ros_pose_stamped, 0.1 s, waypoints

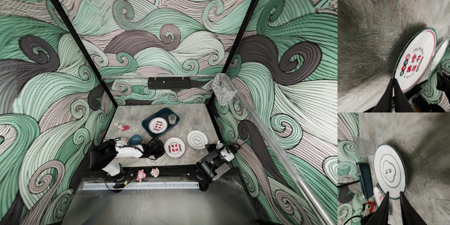R 190 -385 66, 68 32 -66, -53 -41 -74, 23. L 163 -27 33, 25 -51 -82, 37 -73 57, 5. Camera -135 -70 894, 65 0 -76, -1 -100 -1
right_pose: {position: {x: 0.1902, y: -0.3854, z: 0.0658}, orientation: {x: -0.804, y: 0.429, z: -0.247, w: 0.331}}
right_gripper: {position: 0.0227}
left_pose: {position: {x: 0.1634, y: -0.0272, z: 0.0326}, orientation: {x: 0.929, y: 0.219, z: 0.066, w: 0.291}}
left_gripper: {position: 0.0053}

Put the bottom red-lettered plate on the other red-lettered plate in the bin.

right_pose: {position: {x: 0.2175, y: -0.3716, z: 0.1140}, orientation: {x: -0.893, y: 0.309, z: -0.221, w: 0.243}}
right_gripper: {position: 0.0231}
left_pose: {position: {x: 0.1634, y: -0.0270, z: 0.0323}, orientation: {x: 0.929, y: 0.220, z: 0.065, w: 0.290}}
left_gripper: {position: 0.0000}
